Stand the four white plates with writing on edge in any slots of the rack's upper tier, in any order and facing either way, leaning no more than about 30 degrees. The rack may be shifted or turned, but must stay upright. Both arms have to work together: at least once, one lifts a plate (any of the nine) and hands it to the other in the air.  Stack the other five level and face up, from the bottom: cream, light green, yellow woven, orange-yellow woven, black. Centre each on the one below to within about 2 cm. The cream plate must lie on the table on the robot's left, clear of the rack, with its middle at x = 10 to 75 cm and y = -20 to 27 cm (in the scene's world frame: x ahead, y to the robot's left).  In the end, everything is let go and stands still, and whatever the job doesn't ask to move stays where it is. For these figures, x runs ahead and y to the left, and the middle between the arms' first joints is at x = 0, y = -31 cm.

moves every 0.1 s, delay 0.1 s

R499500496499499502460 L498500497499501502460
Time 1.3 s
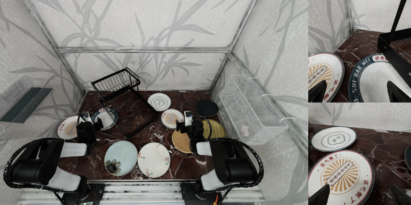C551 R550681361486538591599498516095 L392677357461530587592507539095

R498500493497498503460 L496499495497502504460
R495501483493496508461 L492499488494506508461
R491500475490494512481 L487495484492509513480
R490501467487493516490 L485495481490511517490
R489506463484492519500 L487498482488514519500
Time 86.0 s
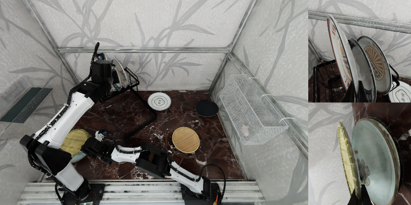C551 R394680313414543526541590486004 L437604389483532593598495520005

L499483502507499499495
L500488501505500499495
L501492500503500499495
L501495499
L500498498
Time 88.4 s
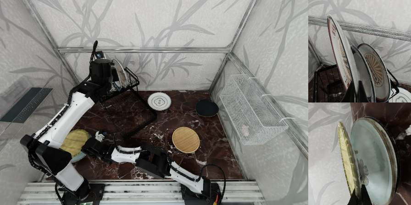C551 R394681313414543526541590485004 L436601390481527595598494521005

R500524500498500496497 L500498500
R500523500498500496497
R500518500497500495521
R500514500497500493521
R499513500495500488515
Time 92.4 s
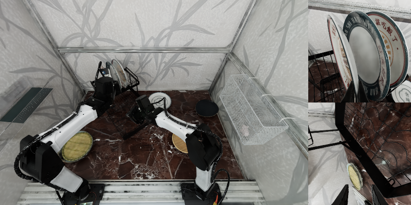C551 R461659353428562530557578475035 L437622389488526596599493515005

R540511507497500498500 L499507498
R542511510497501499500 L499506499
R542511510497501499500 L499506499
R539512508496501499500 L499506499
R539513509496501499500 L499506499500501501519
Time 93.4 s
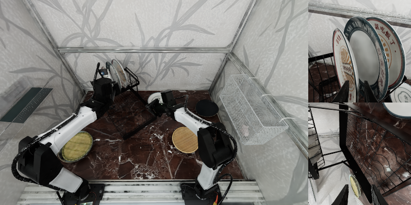C551 R489659369428557540550582472036 L437620388488522597599491514023

R518515498495498499500 L500509495496500502500
R519516499494499498500 L500507494497500501500
R516518497494499498500 L500506494497500501500
R513519495493498498500 L500506494497500501500
R512520495493498498500 L500506495497500501500
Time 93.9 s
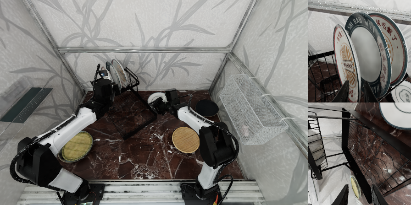C551 R494658372427555542548584474036 L436621387488523597599492514023

R512521495493499498500 L500507495497500501500
R512522496492499498500 L501507496497499501500
R510522495492499498500 L501506496497499501500
R508523493491499498500 L500506497497499501500
R506524492491498497500 L500506497497499501500
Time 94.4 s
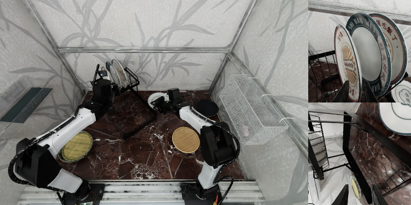C551 R496657373427553543547585475036 L436621387488523597599492514023

R505524491491498497500 L500506497497499501500
R505524492491498497500 L500506497497499501500
R505524492491499497500 L500505497497499501500
R505523492491499497500 L501504498
R504520492492499498500 L500502499
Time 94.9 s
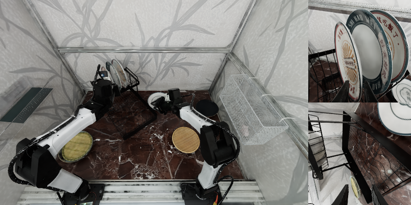C551 R497659373427554542548584474036 L436623386488525596599494514023

R502514493494500498500
R501508495496500499500
R500504497 L500498501
L500497501
L500497501
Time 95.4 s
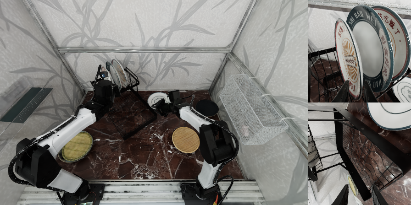C551 R498663371428558538550581469036 L436623386487526596599495515023

L500498501
L500497501
L500497501
L500497501
R509501507501501501500 L501496495
R518503513 L502495490
R530506521502502502500 L502493481
R536507526503503502500 L502494475
R531502526505502503500 L501501474
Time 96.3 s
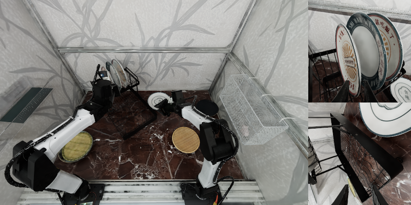C551 R504667374429559538548581466036 L437620383488523596599493514023

R528499527506500503500 L500507476497500502500
R527497529508499503500 L500512478496500502500
R526495529508499503500 L499514480495500503500
R528499528508499503500 L503516481495501504500
R527502527508498503500 L506517481495502506500
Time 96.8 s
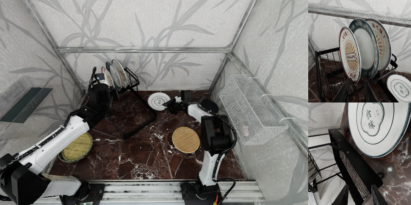C551 R518673383429557541545582463036 L437616374489522597599492513023

R529505528508498503500 L509520481495504507500
R520500521507498502500 L506519487495503507500
R519502520507497502500 L510522487495506510500
R519504520508496501500 L517526486495508514500
R523509523507496502500 L523530483495511516500
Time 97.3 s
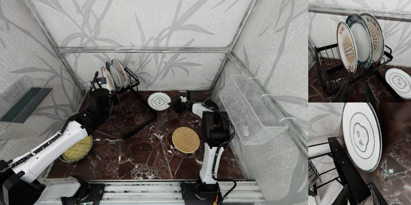C551 R528680390428555542543583465036 L441619367493524597600497509023

R523511519506497501500 L528530482496513518500
R518508515505497501500 L529528482497514519500
R508498509505497501500 L531527481498516520500
R501492507505497501500 L533528481499517521500
R499489505504498501500 L524522486499513517500
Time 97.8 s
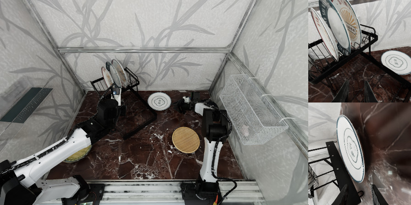C551 R535687395427553543543584467036 L453629360504529596598517490023

R500490505504498501500 L526522486500514517500
R500490505504498501500 L528523485500515517500
R500490505504499500500 L524523486500513515500
R501492505 L526526485500514516511
R501495503 L528527485501515516511
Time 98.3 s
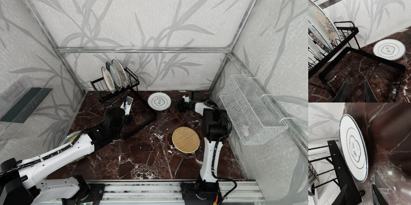C551 R535685396426552543542585470036 L462635353514531594590534475025

R501496503 L533531482501517518506
R501497502 L536534482501518520500
R501498501 L536536483501519521500
L536538483501519521500
L535538482502519521500
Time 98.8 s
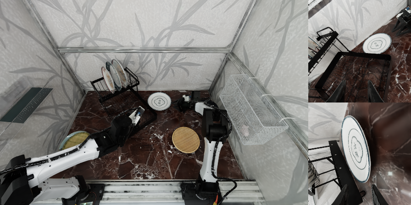C551 R535684396426551543543586471036 L474642346527533591576551459033

L536537481503519520500
L535537480504519520500
L535537480504520520500
L534536480505520520500
L534536480505520519500
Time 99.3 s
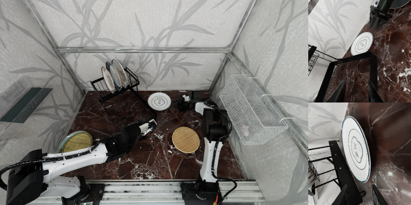C551 R535684396426551544543586471036 L487652339539537585552567447033

L534536480505520519500
L534537479506520519500
L534537479506520518500
L534535479507520518500
L535535478508521517500
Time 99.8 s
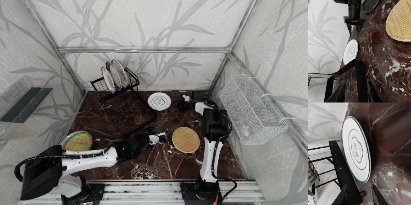C551 R535684396426551544543586471036 L500662331549541577523579444033

L536533478509522517500
L528524484507517512500
L530521484508517512500
L534520483509519511500
L530517486507516509500
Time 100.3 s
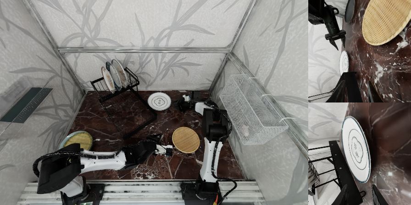C551 R535684396426551544543586471036 L510672325557545569496585448033

L529523484507517510500
L527522484508516510500
L525519486507514508500
L523520485506514508500
L520518488505513507500
